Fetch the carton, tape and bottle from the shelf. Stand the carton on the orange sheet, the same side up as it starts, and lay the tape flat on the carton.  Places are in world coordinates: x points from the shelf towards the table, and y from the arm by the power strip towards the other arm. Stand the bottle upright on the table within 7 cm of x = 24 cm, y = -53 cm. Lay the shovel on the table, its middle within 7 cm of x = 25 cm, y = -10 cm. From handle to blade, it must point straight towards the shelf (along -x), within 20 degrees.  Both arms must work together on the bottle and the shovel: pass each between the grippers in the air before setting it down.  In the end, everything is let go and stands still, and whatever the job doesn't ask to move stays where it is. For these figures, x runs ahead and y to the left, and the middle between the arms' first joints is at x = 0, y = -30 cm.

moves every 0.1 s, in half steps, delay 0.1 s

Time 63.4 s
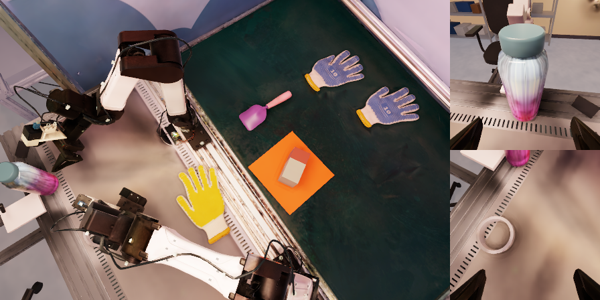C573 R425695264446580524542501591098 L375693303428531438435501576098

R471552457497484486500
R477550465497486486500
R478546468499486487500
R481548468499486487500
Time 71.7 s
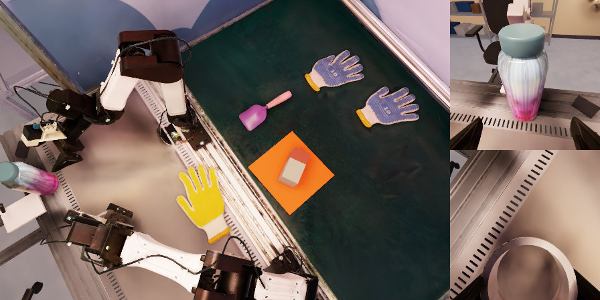C573 R418712259454587519540501592087 L375693303428531438435501576098

R579464558501534498490
R558472546503526499490
R561472549503526499490
R568470549503528499490
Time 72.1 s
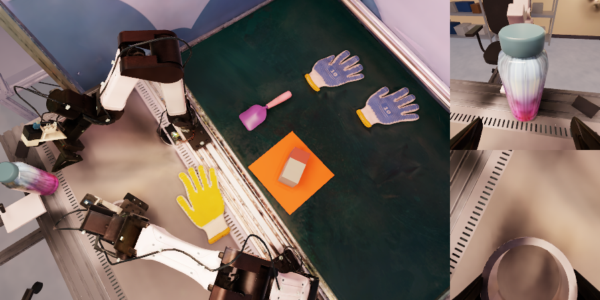C573 R429708266458588525553501585087 L375693303428531438435501576098

R582468553501532498490
R564466548502526501490
R568468546504526501490
R575476543503528499490
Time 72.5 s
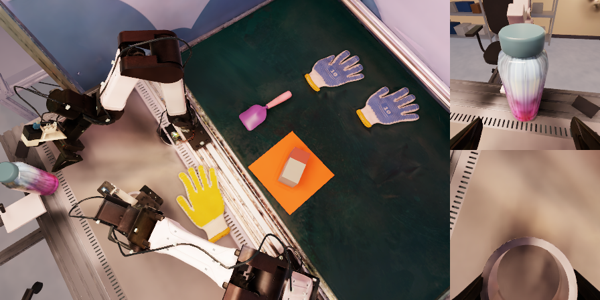C573 R440705273463588530564501577087 L375693303428531438435501576098

R586478544502530497490
R566476542503526499490
R570474543504526501490
R577478540504528498490
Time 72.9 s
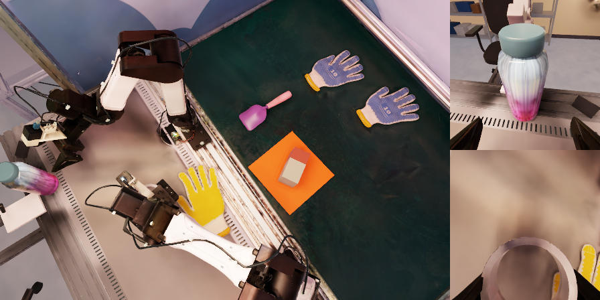C573 R450703277468588534573501568087 L375693303428531438435501576098

R590480542504530498490
R570480540504526498490
R574482538504526498490
R577484535504528498490
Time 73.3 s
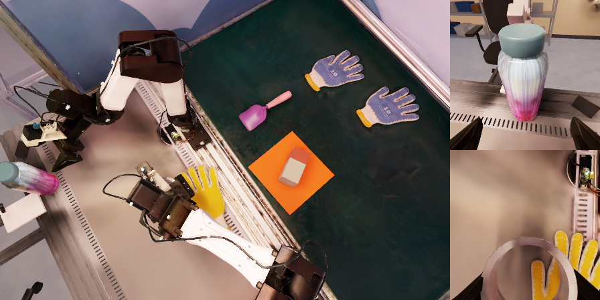C573 R461702282472588538581500559087 L375693303428531438435501576098

R595486538502530497490
R576484534504526498490
R576482534505526496490
R581488531505526496490
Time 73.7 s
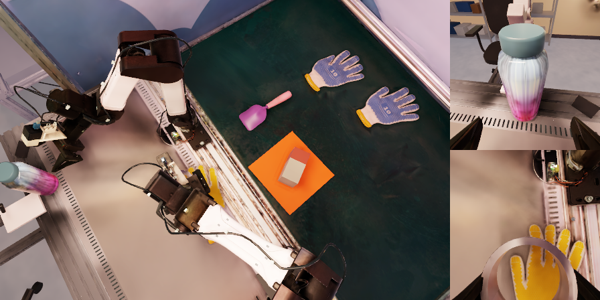C573 R472700287477588541588500548087 L375693303428531438435501576098

R595490531503530495490
R582490529503526495490
R579486529505526496490
R582490524505526496490
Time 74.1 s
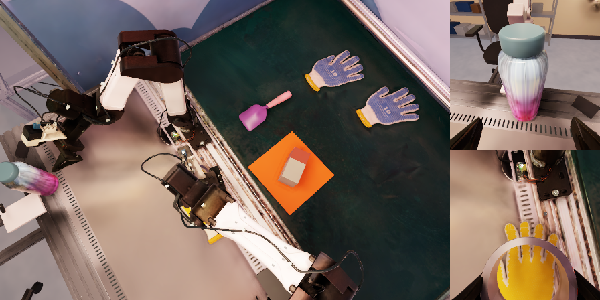C573 R483699291483588544593500537087 L375693303428531438435501576098

R599492526503530495490
R580490525503526495490
R580488525505526496490
R585492521503528495490
